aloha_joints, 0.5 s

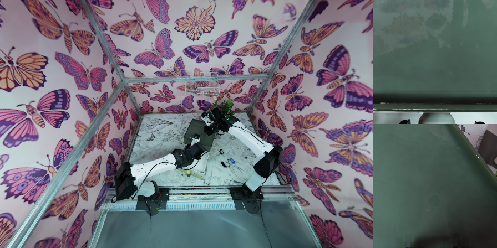R joints 34 99 98 -58 1 0, 362 -65 222, 43 29 -86, 56 -83 0, 32. L joints -62 79 60 -29 -29 -29, 243 17 186, 70 -30 -65, -37 -93 2, 46. Camera -113 69 877, 63 1 -77, -1 -100 -3
[-1.090, 1.377, 1.042, -0.503, -0.509, -0.510, 0.50, 0.595, 1.728, 1.714, -1.013, 0.014, -0.002, 0.34]

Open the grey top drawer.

[-1.087, 1.396, 1.044, -0.495, -0.522, -0.493, 0.51, 0.593, 1.743, 1.713, -1.029, 0.009, -0.011, 0.33]
